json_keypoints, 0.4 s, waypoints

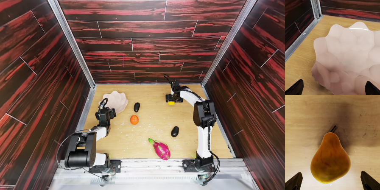R 490 -205 62, 33 -1 -95, -2 -100 0, 90. L 370 348 101, 85 27 -46, 30 -96 -2, 90. Camera -112 64 897, 63 0 -78, -1 -100 0
{"right": {"points": [451.1, -203.4, 175.4, 491.3, -149.8, 61.8, 489.2, -259.3, 62.2]}, "left": {"points": [268.0, 315.5, 156.4, 385.8, 295.6, 100.3, 353.4, 400.5, 102.5]}}

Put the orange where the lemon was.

{"right": {"points": [294.1, -175.1, 222.9, 331.3, -114.0, 112.0, 346.5, -222.7, 111.6]}, "left": {"points": [233.7, 266.9, 194.3, 326.9, 212.9, 118.1, 331.2, 322.4, 124.8]}}
